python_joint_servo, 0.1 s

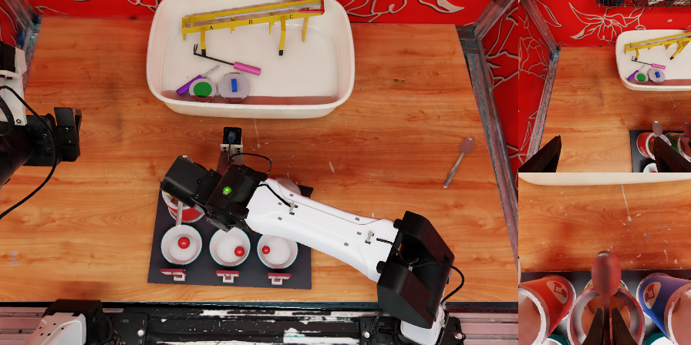R joints 64 115 95 -57 27 62, 261 49 111, 50 -1 -87, -3 -100 -1, 7. L joints 0 61 86 -64 -1 0, 275 303 347, 77 0 -64, -1 -100 -1, 81. Camera -12 18 860, 38 -3 -93, 1 -100 3
right.servo_j([1.117, 2.002, 1.661, -0.993, 0.463, 1.081])
right.gripper.move(0.007)
left.servo_j([-0.008, 1.070, 1.495, -1.119, -0.012, 0.005])
left.gripper.move(0.081)

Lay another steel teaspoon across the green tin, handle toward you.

right.servo_j([1.118, 2.003, 1.658, -0.988, 0.461, 1.082])
right.gripper.move(0.020)
